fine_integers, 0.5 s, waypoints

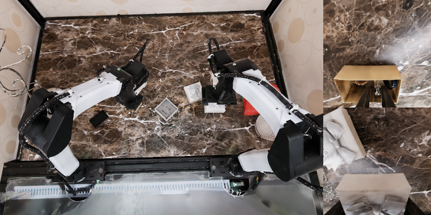R 246 -232 92, -1 0 -100, -3 -100 0, 76. L 268 102 31, -1 1 -100, -56 -83 0, 17. Camera 4 -27 811, 30 0 -95, -3 -100 -1
24551,-23246,9220,31386,-440,-160,7585,26816,10171,3111,-30001,9204,100,1740

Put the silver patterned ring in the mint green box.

24563,-23242,9198,31390,-459,-173,7306,26403,10033,5766,-30123,9361,-448,1318
